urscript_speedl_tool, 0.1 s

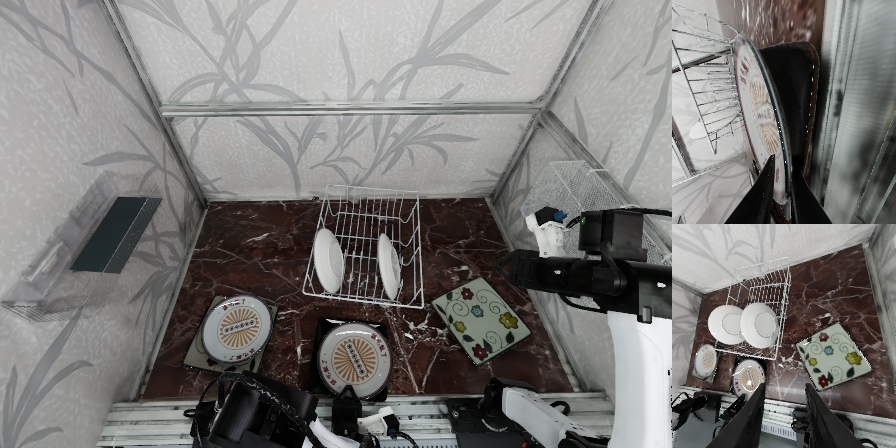R 344 526 326, -26 76 60, 95 32 1, 40. L 28 845 164, 10 54 83, -2 84 -55, 14. Camera 876, 0 77 64, 100 0 0

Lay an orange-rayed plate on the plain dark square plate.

speedl(in_tool([0.000, 0.000, 0.000, 0.00, 0.00, 0.00]), a=5) # right
rq_move(146) # right
speedl(in_tool([0.000, 0.006, -0.044, 0.00, 0.00, 0.00]), a=5) # left
rq_move(215) # left
